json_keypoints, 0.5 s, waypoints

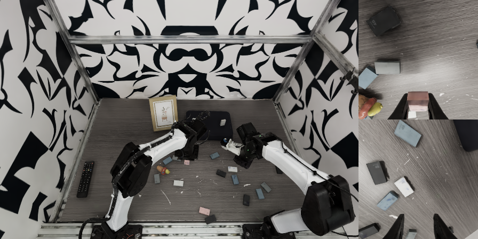R 283 -225 103, 23 -1 -97, 80 -57 20, 36. L 307 15 71, 10 -7 -99, -16 -99 5, 23. Camera -112 65 900, 62 -1 -79, -1 -100 1
{"right": {"points": [255.3, -224.5, 219.5, 260.9, -209.0, 97.4, 306.0, -241.1, 108.4]}, "left": {"points": [295.3, 22.6, 190.2, 304.1, -6.7, 72.1, 310.9, 36.2, 70.0]}}

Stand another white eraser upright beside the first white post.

{"right": {"points": [262.6, -196.6, 203.5, 247.7, -201.5, 81.4, 299.4, -220.5, 88.4]}, "left": {"points": [303.8, 14.5, 238.4, 362.2, -31.2, 142.6, 372.3, -0.1, 139.5]}}
